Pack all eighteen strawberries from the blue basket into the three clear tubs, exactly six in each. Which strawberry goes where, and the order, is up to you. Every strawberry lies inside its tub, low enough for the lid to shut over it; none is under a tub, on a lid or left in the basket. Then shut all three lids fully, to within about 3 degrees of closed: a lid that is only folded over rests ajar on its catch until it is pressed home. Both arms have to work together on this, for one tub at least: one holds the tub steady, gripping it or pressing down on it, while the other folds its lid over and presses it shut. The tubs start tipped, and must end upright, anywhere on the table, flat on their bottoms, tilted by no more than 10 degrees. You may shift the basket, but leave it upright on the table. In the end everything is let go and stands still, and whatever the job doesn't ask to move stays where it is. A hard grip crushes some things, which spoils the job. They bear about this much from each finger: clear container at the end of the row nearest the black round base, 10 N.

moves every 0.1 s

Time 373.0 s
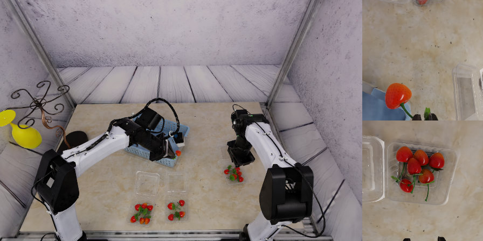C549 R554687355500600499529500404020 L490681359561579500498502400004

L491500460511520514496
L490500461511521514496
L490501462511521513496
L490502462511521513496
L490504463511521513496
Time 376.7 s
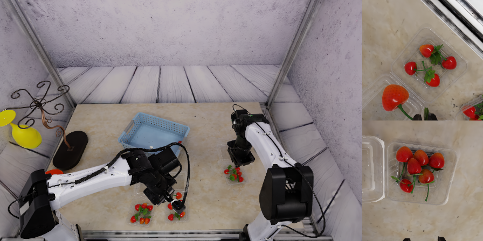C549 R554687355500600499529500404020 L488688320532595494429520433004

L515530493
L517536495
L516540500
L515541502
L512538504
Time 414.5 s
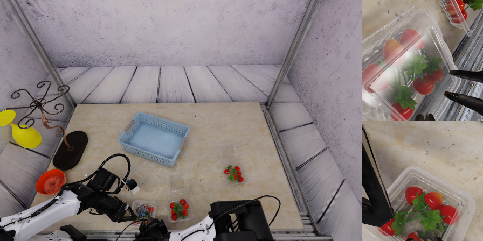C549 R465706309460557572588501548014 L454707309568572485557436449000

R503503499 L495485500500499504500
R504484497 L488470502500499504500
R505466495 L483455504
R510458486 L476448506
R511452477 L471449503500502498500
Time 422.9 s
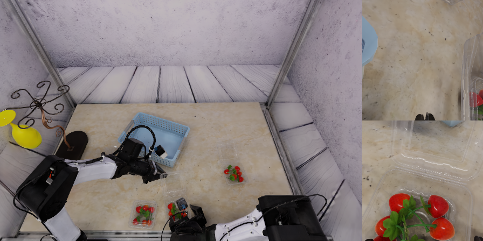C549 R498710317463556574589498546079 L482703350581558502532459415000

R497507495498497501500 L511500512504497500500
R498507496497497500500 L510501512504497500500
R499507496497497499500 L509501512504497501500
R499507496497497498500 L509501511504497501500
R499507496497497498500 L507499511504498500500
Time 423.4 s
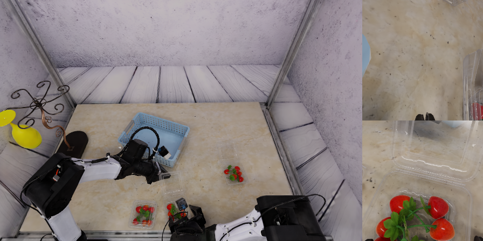C549 R497710317462555574589500546079 L486705351581559503532459415000

R500506496498498498500 L505497511504498500500
R501506496498498498500 L503491508503497500500
R502506497498498498500 L503485504503497500500
R502506497498498498500 L503477498498495502500
R502505497498498498500 L504469492493493504500
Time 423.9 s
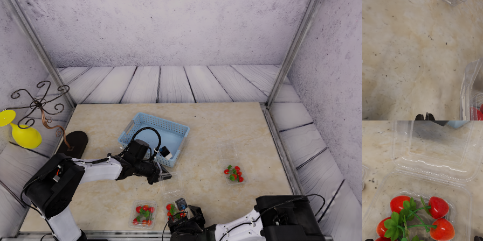C549 R497710317461555574588500547079 L487704349580559502534457416000

R502505497498498497500 L504464486487491506500
R503505497498499497500 L503466482483489508500
R503506497498499497500 L500476475480487510500
R502505497498499498500 L497484470479486511500
R502505497498499498500 L497491466479485512500
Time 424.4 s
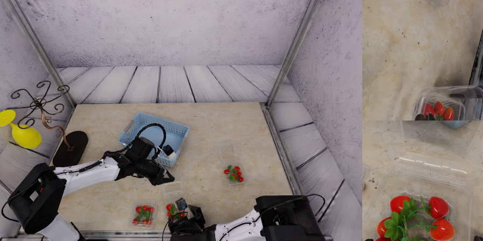C549 R497710317461555574588500547079 L490693339576565496544444430000

R502505497498499498500 L498493467480484512500
R502505497498499498500 L498497471483484511500
R502505497498499498500 L497499476485484511500
R501490498498499498500 L495500487490487508500
R499475498498499498500 L494500496495490506500
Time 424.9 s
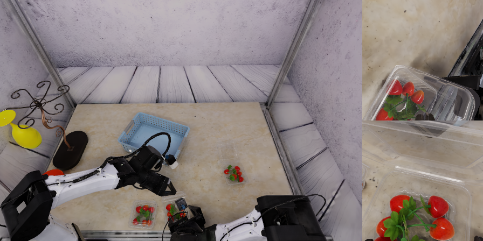C549 R497710316460557572587500548079 L492693327569572490558437448000

R498463500 L493499502499493504500
R498454504 L494498504501495503500
R498450508505504503500 L494497504502496502500
R504458503507505503500 L495497503502497502500
R509466498507505504500 L496497502502498501500
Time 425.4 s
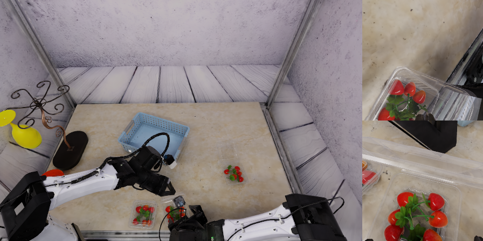C549 R498702312461565565584498554079 L491692328568573493562438451000

R513472488508506505500 L497499501
R515472484508508508500 L498501501
R514469484509510510500 L500506491495495503500
R513468488510511513500 L501511481489491505500
R507468499510512513500 L501510482490492504500
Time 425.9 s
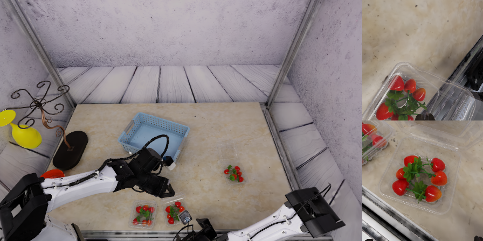C549 R505702299462568562582494557079 L491693325566575493566438457000

R501471508510511513500 L501511483489490503500
R495471513510510514500 L501511487489488502500
R491471513510507515500 L502511489490487501500
R488470512510506515500 L505509491493491499500
R487471511510505514500 L505507495497494498500
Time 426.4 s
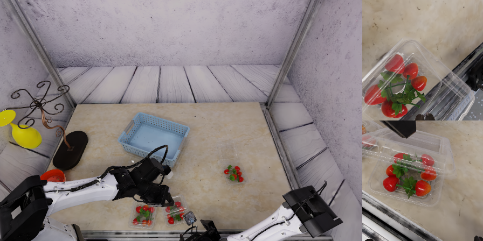C549 R507701300465567566586495551079 L490699319563577491573438473000

R487473510509504513500 L506505497499496497500
R491478509509503510500 L506505497500498497500
R495484509508502507500 L506504497500499497500
R496488507507501505500 L505505498
R497492505505501503500 L505505498
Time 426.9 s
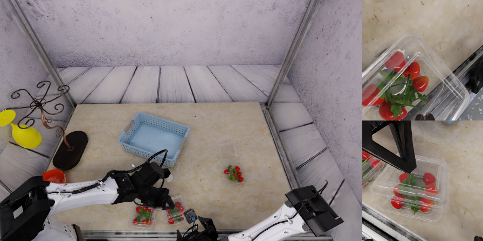C549 R505695302461560570587499549079 L491701317564577492573437476000

R498495503503500502500 L504504499
R499498501 L504502500
L504501500
L503501500
L503502500
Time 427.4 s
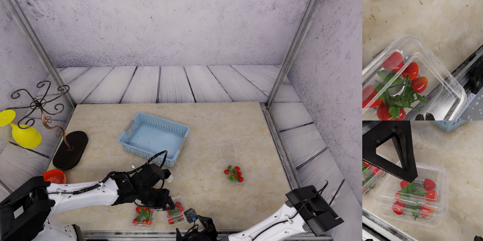C549 R504694302460557572588500548079 L491701317565576492573436476000

L502502500
L502502500
L501502500
L500503499
L499503499
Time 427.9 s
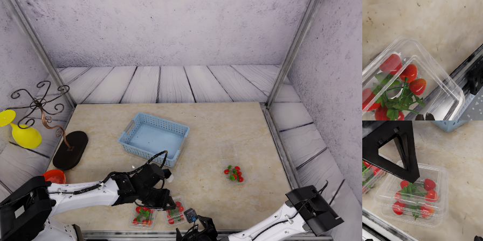C549 R504694302460557572588500548079 L492701317565575493572435475000

hold
hold
hold
hold
R497502512497497498472 L497501496500495501500
R493503524494493496472 L493502492500491501500
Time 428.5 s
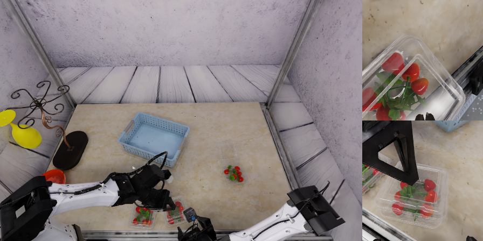C549 R504694304461558571588500548059 L491703316564576493573436477000

R490508531497487498460 L490502489500487501500
R485513526502478499470 L491497492502484498500
R482524513504477499474 L494500496502485498500
R478527504504480501489 L495505498502487498500
R477523497502486503495 L498510502501490499500
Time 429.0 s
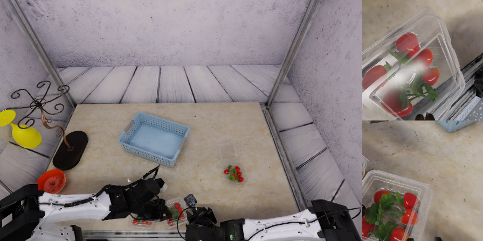C549 R505703315455560566581496559014 L488706310564576501576436486000

R480520495501490505500 L499511502501493499500
R484509497500495506500 L502507504502496499500
R489506497499496506500 L499508503501497500500
R494506497498497503500 L497508503501497502500
R497506497498498502500 L495508502501498503500
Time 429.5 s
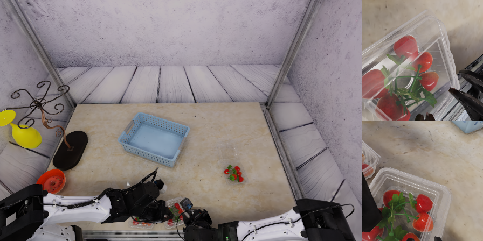C549 R501706315449557565578498563014 L490707310568574503573433488000

R498506497497498500500 L494508502500498504500
R499506497497498500500 L494508502500498504500
R499506497497498500500 L493508502500498504500
R499506497 L493508502500498504500
R499505497 L494497502500498504500
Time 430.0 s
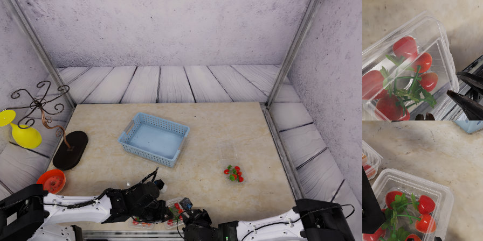C549 R501706315448557564578499563014 L490707310568573503573433488000

R500504497 L494486501500498504500
R503485496 L486470500500499504500
R505467494 L481456499
R512460487 L477445498
R517460481 L475443500502501496500
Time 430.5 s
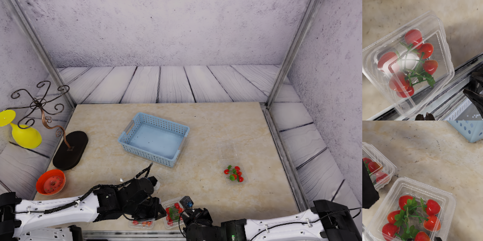C549 R500697311444557560574504567014 L482697311563577506577437491000

R523477483501503496500 L481460498501502497500
R525488492502506494500 L490476495500503498500
R522490501503508496500 L499484496499504498500
R516487503504507499500 L504483498500504496500
R511484502504506502500 L507480500501504494500
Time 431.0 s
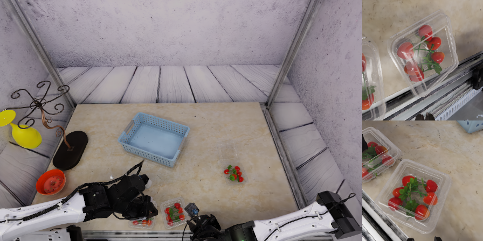C549 R506695305447561559574499568014 L476695310560580506580441492000

R508482501504506503500 L509478500502504493500
R507480501503506504500 L510477501502504492500
R506480502503506504500 L511476501502504492500
R504482504503505504500 L511476501502503492500
R503484506504505504500 L510478501502503492500
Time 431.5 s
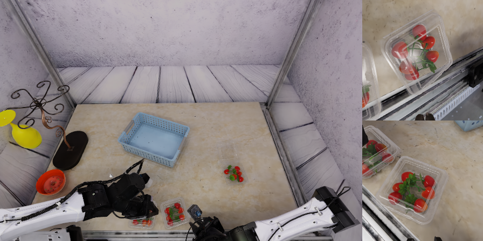C549 R508693303449562559575498566014 L477692310562578505578439490000

R501485506504504504500 L506486500501502495500
R500485505504504505500 L503493500500501497500
R499485505503503505500 L502497500
R499485505503503505500 L502499501
R499487505503503504500
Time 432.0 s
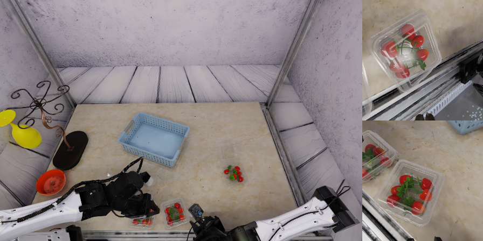C549 R509691304448560561576499565014 L478689310565576504576436489000

R499491504502502503500 L501499501
R500496502 L501499501
hold
hold
hold
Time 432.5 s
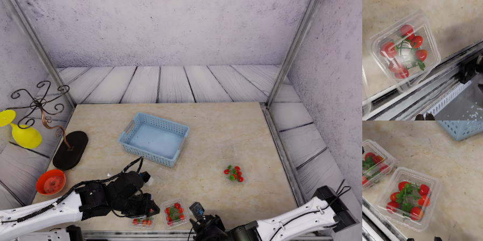C549 R509689305448558563577499564014 L478689310565576504576436489000

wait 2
R508502505500498494500 L507495510
R515503510500497488500 L514490520
R520505512498496481506 L520489528501499500500
R521508510497493475506 L520493528501499500500
R521510507494491472507 L519498526501498500500
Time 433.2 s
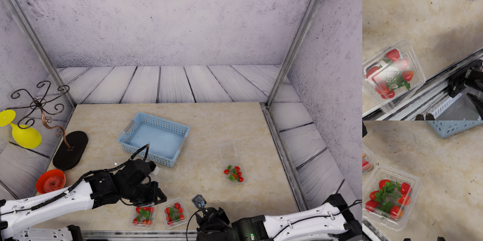C549 R514688311457564564578490562020 L485685319566575508575435491000

R522513506492491471500 L520499527501498499500
R523513506489491472506 L522500529502498498500
R524514505486491472500 L522501531502497498500
R525513505482491475506 L523502531502498498500
R524513504479491478500 L523503531502498498500
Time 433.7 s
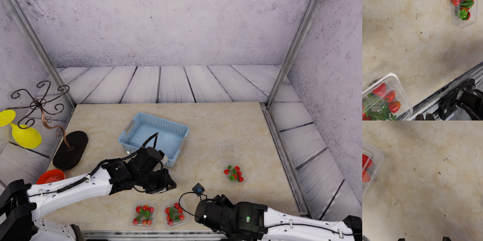C549 R525690318482581555574474563029 L494684332566574513575434494000

R524513504476492483506 L523505531502498497500
R523512503474492487500 L523507531502498497500
R522511504472492494507 L523508531502498498500
R521510504472492500505 L524508531502499498500
R520510506474492509508 L524507531502499498500
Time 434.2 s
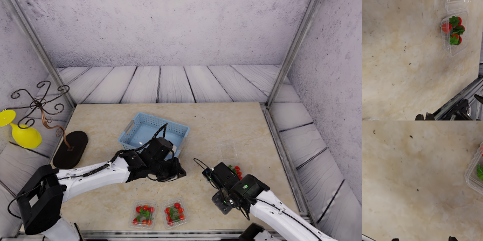C549 R539693325498596529576482562039 L503686345568571517573432496000

R517509506477491515505 L523508531502499498500
R514507508484490522508 L523510531502499498500
R510504511490489527506 L523511530502499498500
R508503514498488530507 L522512530502499498500
R507501517505488531505 L522513530502499498500
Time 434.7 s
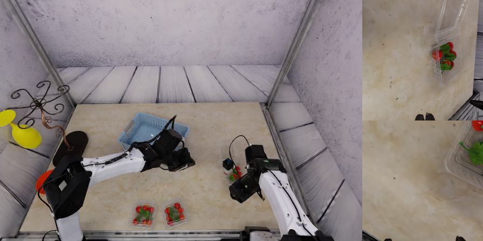C549 R553697331479597512581510558050 L513689358570569521571429496000

R505499519513487530506 L522514531
R504497522518487529500 L522515531502499499500
R503496523523487526506 L521518529502499499500
R503496524526488524505 L520520528
R503494523529489521506 L520523528501499499500
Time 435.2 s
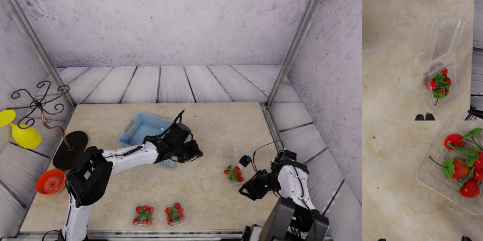C549 R562699337455586525574520565059 L522693371571566525569427496000

R504495522530490519500 L520524529501499499500
R502495520529490516500 L517526526501499500500
R499495517527491514500 L515524522501499500500
R497495514524492512500 L512522518
R493494509518495511500 L507517511
